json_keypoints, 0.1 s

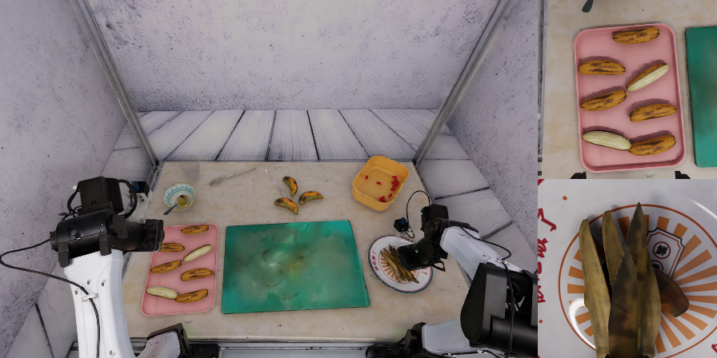R 246 -350 66, 14 6 -99, 23 -97 -3, 9. L 206 348 305, 50 0 -87, 1 -100 0, 45. Camera -133 63 888, 66 1 -75, 0 -100 -1
{"right": {"points": [228.9, -357.2, 184.3, 242.6, -335.7, 66.1, 249.4, -363.9, 65.3]}, "left": {"points": [146.8, 348.0, 408.9, 206.5, 315.8, 304.8, 206.2, 380.5, 304.7]}}

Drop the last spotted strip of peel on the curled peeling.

{"right": {"points": [238.1, -362.3, 166.2, 262.8, -341.8, 49.8, 269.5, -367.1, 49.7]}, "left": {"points": [146.8, 347.9, 408.9, 206.4, 315.5, 304.7, 206.0, 380.5, 304.5]}}
